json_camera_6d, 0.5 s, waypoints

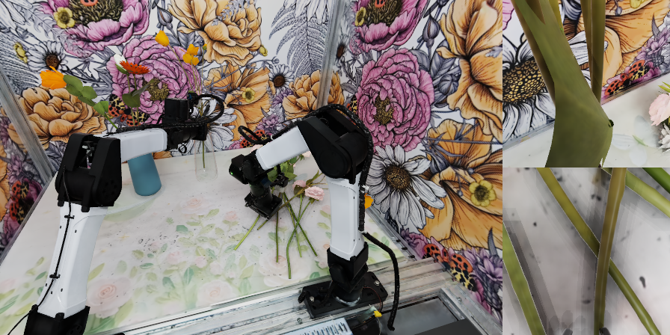R 51 155 852, 18 66 73, 75 39 -54, 17. L -176 -146 932, 25 -25 93, 97 14 -22, 4. Camera 633, 0 -82 -57
{"right": {"position": [0.051, 0.155, 0.852], "rotation": [0.637, -0.640, 0.430, 0.750, 0.386, -0.537], "gripper": 0.017}, "left": {"position": [-0.176, -0.146, 0.932], "rotation": [0.077, -0.956, -0.281, 0.965, 0.142, -0.218], "gripper": 0.004}}

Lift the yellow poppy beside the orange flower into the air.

{"right": {"position": [0.054, 0.161, 0.852], "rotation": [0.638, -0.634, 0.437, 0.748, 0.375, -0.548], "gripper": 0.017}, "left": {"position": [-0.179, -0.133, 0.948], "rotation": [0.092, -0.970, -0.227, 0.966, 0.143, -0.217], "gripper": 0.000}}
